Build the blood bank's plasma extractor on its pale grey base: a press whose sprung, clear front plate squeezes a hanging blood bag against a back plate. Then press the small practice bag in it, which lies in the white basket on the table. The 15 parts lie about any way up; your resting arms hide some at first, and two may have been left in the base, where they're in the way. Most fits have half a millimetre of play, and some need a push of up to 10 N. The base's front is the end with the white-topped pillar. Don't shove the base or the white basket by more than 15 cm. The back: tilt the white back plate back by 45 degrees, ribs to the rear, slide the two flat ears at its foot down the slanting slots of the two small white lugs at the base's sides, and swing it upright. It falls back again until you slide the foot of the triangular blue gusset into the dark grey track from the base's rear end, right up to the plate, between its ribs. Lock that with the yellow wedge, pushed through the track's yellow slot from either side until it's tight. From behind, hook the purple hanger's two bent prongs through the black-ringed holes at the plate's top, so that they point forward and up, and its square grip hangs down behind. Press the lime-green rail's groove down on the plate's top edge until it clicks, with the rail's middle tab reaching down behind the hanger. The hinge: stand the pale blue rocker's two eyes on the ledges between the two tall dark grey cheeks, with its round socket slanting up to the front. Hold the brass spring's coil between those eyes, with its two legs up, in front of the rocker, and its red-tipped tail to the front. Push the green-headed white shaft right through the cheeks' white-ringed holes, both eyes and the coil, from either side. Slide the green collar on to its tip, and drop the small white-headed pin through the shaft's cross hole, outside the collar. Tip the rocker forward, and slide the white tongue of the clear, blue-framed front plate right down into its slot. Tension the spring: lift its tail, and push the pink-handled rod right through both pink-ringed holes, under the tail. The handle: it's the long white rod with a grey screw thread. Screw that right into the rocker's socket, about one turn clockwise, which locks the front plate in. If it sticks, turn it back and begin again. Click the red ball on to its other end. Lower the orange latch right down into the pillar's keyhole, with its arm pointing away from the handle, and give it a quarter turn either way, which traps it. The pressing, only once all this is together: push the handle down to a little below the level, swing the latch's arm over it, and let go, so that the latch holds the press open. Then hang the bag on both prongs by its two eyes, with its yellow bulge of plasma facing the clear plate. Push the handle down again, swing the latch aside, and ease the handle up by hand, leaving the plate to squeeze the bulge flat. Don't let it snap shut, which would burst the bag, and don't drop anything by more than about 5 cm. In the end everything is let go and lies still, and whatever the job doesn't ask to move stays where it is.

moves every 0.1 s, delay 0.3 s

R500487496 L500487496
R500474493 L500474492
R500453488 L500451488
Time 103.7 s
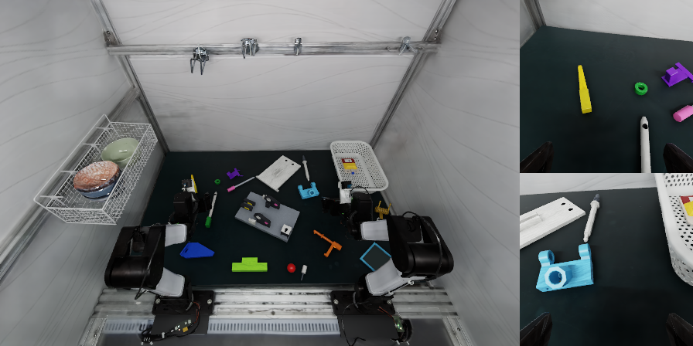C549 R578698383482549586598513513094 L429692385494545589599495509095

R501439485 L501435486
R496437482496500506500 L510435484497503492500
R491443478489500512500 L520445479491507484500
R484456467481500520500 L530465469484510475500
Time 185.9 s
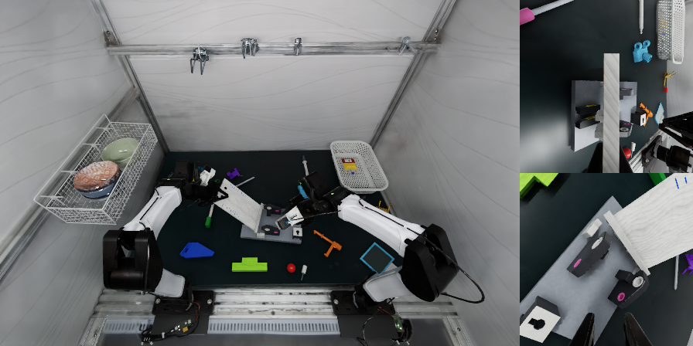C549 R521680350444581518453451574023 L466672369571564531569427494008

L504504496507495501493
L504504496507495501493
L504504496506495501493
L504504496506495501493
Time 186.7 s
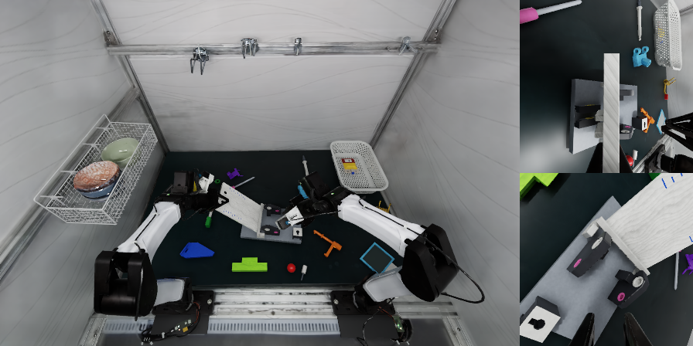C549 R521680350444581518453451574023 L466673364568561539569428493008

L506507501503499501493
L505506502503500501493
L505506502503500501493
L505506502503500502493
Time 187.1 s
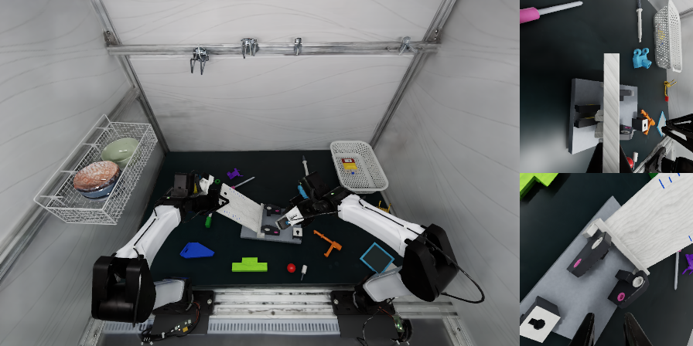C549 R521680350444581518453451574023 L467673363567561542569428494008

L505506502503500501493
L505506502503500501493
L505506502503500501493
L505506502503500501493
L507508502503500501493
L508509501503500501493
L510511501503500501493
L500500500500500500493
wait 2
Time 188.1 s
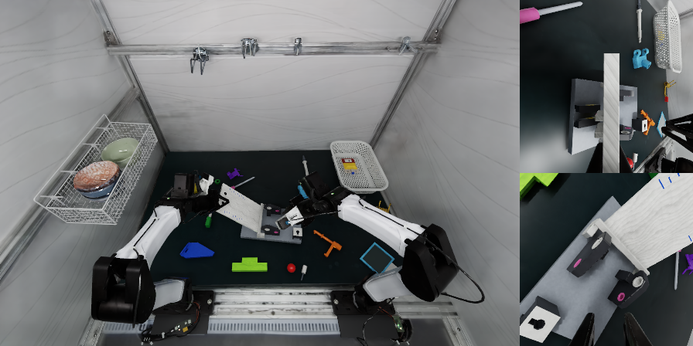C549 R521680350444581518453451574023 L467673363567561542569428494008

L502501498
L503501498
L502501499
L502502499
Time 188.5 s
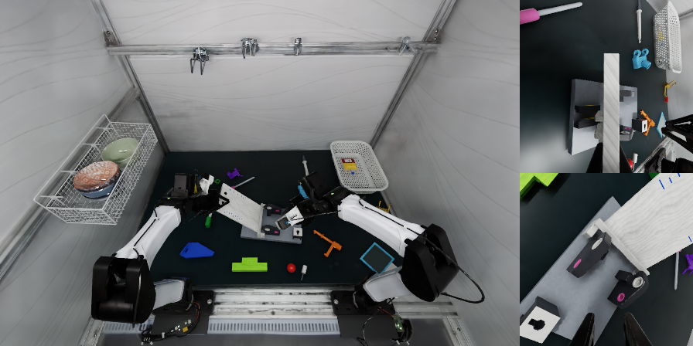C549 R521680350444581518453451574023 L467673364567561542569428494008

L504504499
L505505499501500500493
L506507498
L507508498
L500500500
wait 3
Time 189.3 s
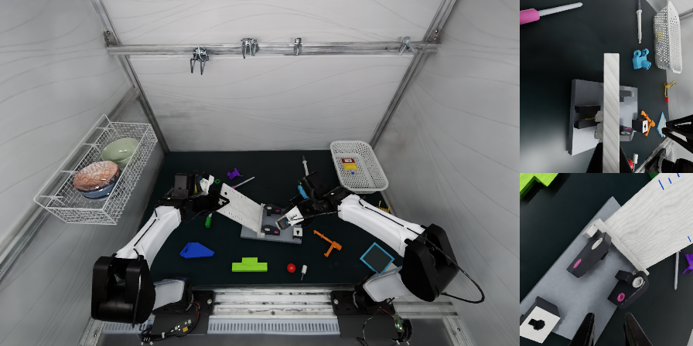C549 R521680350444581518453451574023 L467673364567561542569428494008

L499498500
L497496500
L495494500
L495492500
L493492499
L493492499
L495495500
L496495502
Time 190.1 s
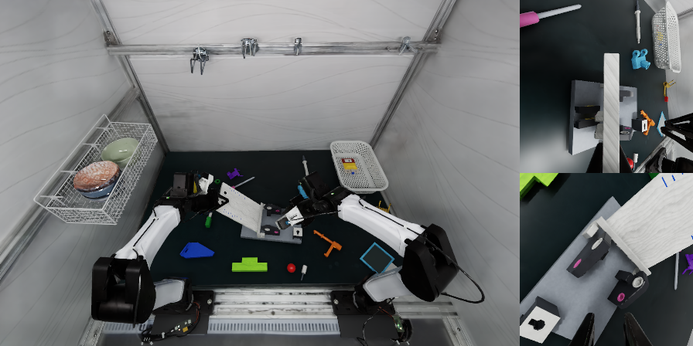C549 R521680350444581518453451574023 L466672364568560542569428493008

L497496503
L496496504
L496496505
L496496505
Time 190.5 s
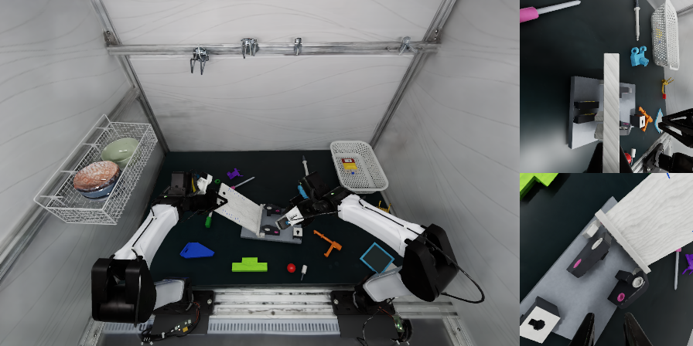C549 R521680350444581518453451574023 L466671362569561540568427493008

L497496505
L498498504
L498499503
L498499502
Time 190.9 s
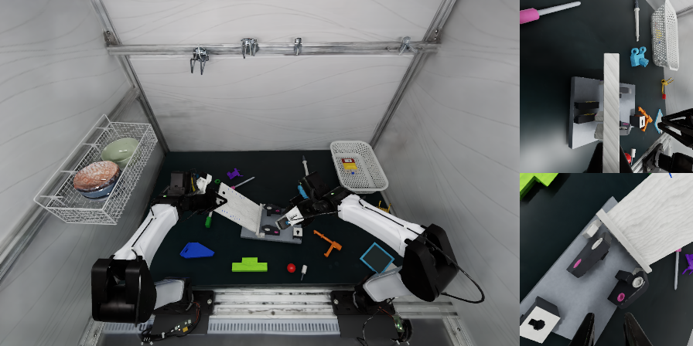C549 R521680350444581518453451574023 L465671363569560541568427493008

L499499502
L499499502
L499499502
hold
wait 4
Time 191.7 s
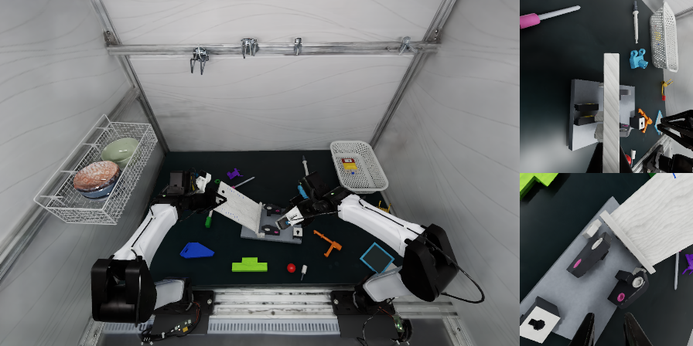C549 R521680350444581518453451574023 L465670363568560542568427493008

hold
L499500496502497500493
L497499492505495500493
L497499489506494500493
L498501489504495499493
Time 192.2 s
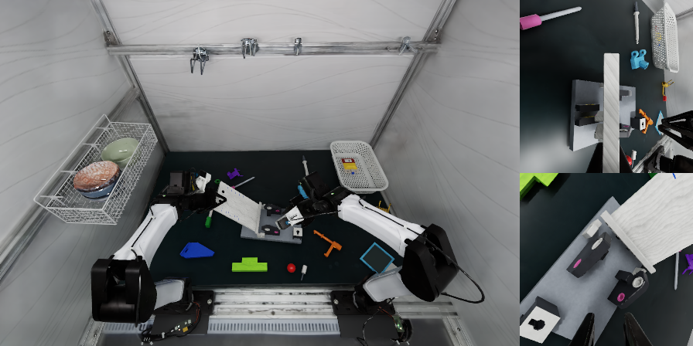C549 R521680350444581518453451574023 L465670364568560542569428493008

L498502491503495499493
L498505491502495499493
L498505489503495499493
L498503489504495499493
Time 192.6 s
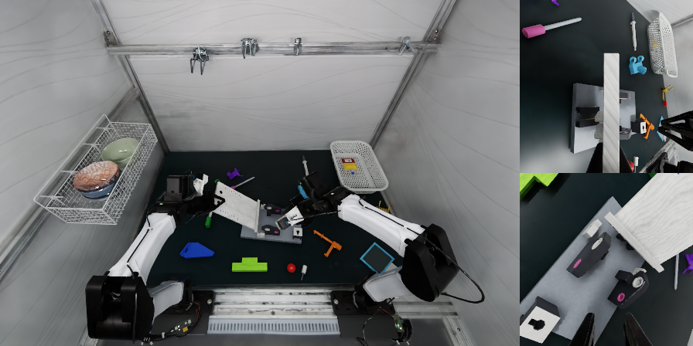C549 R521680350444581518453451574023 L463668362566557549569429491008

L499503492503496499493
L500503495502497499493
L500505498
L500506498
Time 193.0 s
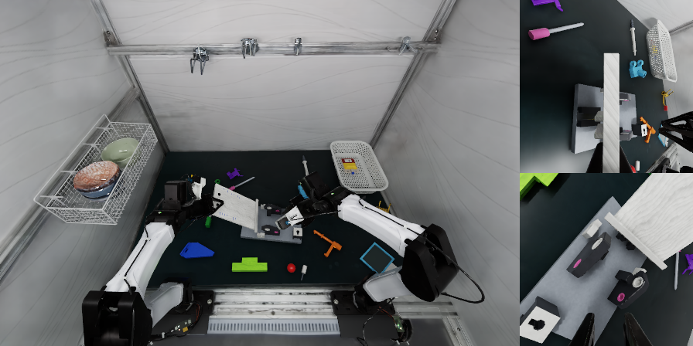C549 R521680350444581518453451574023 L462668359564555554569429491008

L501506497
L501506497
L501505497
L501501499
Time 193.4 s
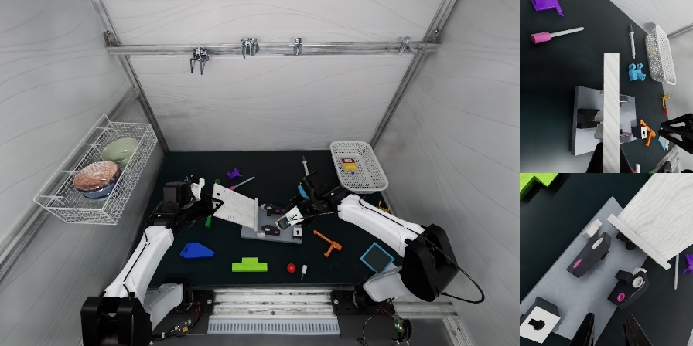C549 R521680350444581518453451574023 L462668359563553557569429490008

L501500499
L501499500
hold
hold
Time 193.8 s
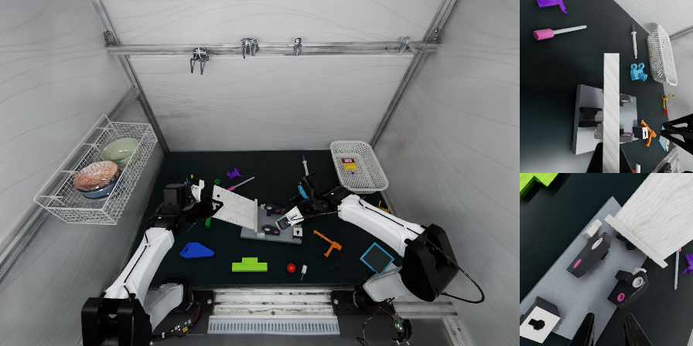C549 R521680350444581518453451574023 L462669359562554557569428492008

hold
L501501499
L502501498
L503502498499501501493
L503502497
L503503498
L503505498
